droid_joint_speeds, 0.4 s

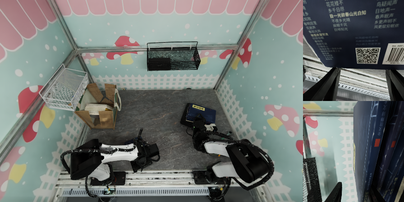R joints 21 79 17 46 41 101, 347 -286 134, 91 -34 -22, -21 7 -98, 40. L joints -69 84 41 -48 4 -92, 66 108 15, -6 1 -100, 41 -91 -4, 70. Camera -129 47 890, 64 0 -77, -1 -100 0

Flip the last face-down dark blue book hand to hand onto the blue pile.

[0.32, -0.69, 0.02, -0.76, 0.19, 0.06, 0.35, 0.58, 0.05, 0.05, -0.01, 0.00, 0.66, 0.25]
